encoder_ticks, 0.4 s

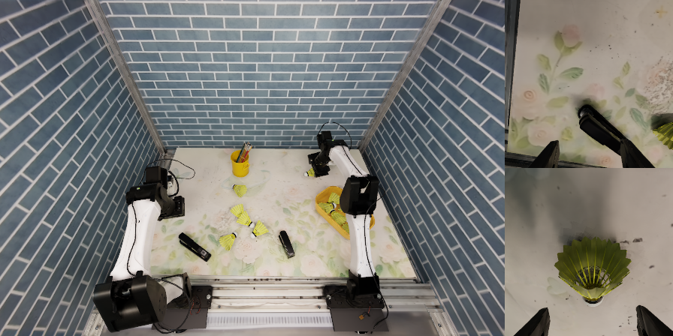R joints 4 143 133 -62 -3 80, 553 -258 69, 29 7 -95, -92 -24 -30, 71. L joints 10 70 67 -69 0 0, 247 348 189, 30 5 -95, 17 -99 0, 52. Camera -122 62 883, 64 0 -77, 0 -100 0
2097,3673,3560,1339,2019,2953,71,2157,2846,2809,1262,2048,2053,52

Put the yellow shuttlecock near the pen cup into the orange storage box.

2094,3724,3539,1412,2017,2950,72,2157,2846,2809,1262,2048,2053,53
